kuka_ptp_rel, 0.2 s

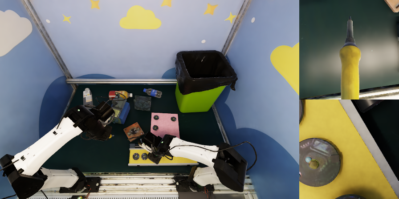R joints 58 77 44 -43 1 -1, 140 -88 59, 14 19 -97, 86 -52 2, 39. L joints -40 76 80 -86 -3 -29, 183 167 212, 14 -3 -99, -19 -98 0, 14. Camera -121 -53 879, 64 -2 -77, -1 -100 1

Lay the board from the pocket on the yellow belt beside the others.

R: PTP_REL {A1 0.09, A2 0.58, A3 -1.08, A4 1.71, A5 0.10, A6 0.17}
R: GRIP(28.7)
L: GRIP(0.3)
